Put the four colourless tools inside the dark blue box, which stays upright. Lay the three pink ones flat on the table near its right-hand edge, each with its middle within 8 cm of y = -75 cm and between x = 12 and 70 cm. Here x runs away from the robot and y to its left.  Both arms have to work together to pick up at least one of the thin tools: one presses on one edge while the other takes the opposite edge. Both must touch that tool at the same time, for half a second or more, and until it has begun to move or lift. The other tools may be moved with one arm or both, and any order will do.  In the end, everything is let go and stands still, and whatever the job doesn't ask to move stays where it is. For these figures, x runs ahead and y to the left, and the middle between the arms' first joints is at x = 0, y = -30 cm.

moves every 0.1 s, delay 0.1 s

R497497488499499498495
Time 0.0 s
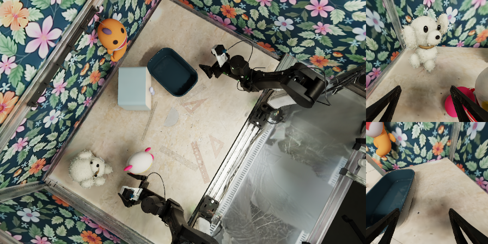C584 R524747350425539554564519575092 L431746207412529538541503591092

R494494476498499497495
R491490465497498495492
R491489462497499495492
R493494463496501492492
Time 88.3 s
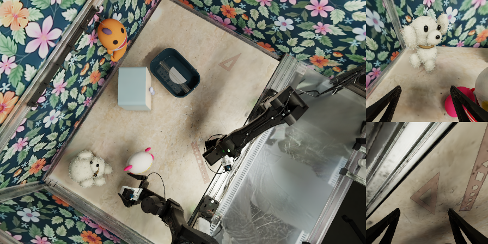C584 R540763248499600501403500476090 L431746207412529538541503591092

R503518502
R501517501
R500516500
R501517500
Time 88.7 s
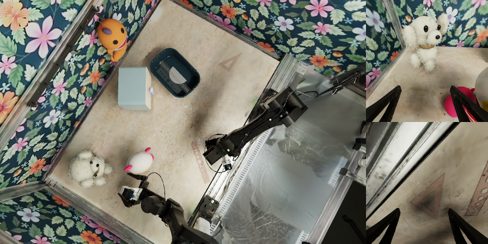C584 R541766248499600501403500476090 L431746207412529538541503591092

R501516501
R501515501
R501515501
R502514501
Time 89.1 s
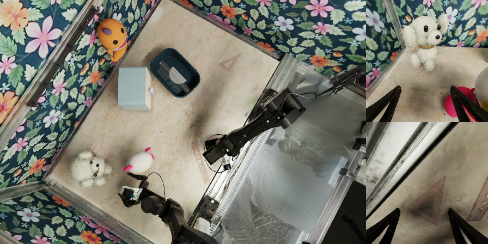C584 R540769248499600501403499476090 L431746207412529538541503591092

R502513502
R502511502
R502509502
R504509503
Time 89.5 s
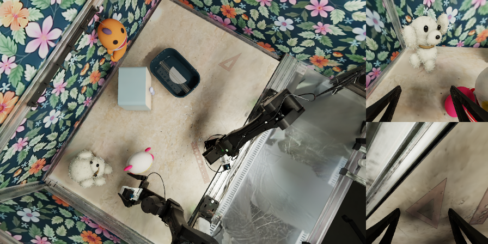C584 R540770248499600501403499476090 L431746207412529538541503591092

R503509503
R504509503501500498495
R504509502501500498495
R503509502501500499492
R502509502501500499492
R502509502501500499492
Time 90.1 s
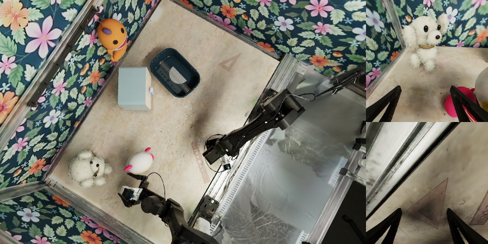C584 R541770248500600501403500476081 L431746207412529538541503591092

R502509502501500499492
R502509502501500499492
R502508502501500499492
R502507502501500499492
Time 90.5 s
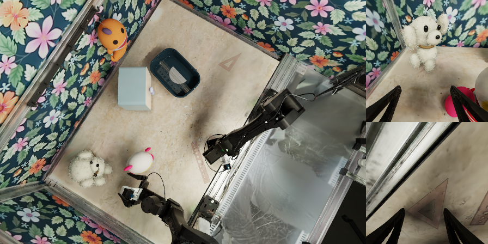C584 R541770248500600501403500476070 L431746207412529538541503591092

R502507502501500499492
R501507502501500499492
R501507503502500499492
R501507503502500499492
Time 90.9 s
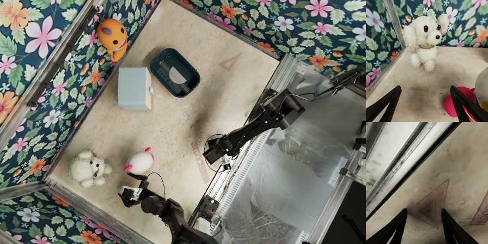C584 R541770248500600501403500476063 L431746207412529538541503591092

R501507502502500499495
R501507502502500499506
R501507503
R501506503
